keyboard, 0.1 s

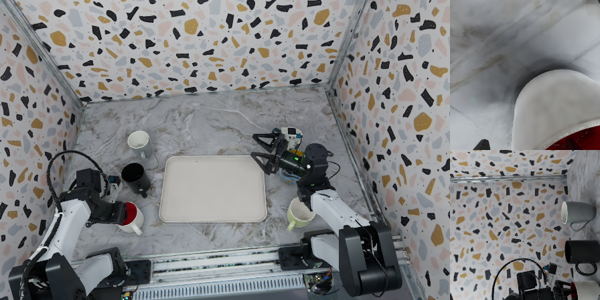R 76 703 466, -86 1 51, 0 100 -2, 95. L -382 887 317, 6 98 18, 100 -5 -6, 50. Camera 943, -2 84 54, 100 2 0

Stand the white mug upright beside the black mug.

L> r3 s1 z5
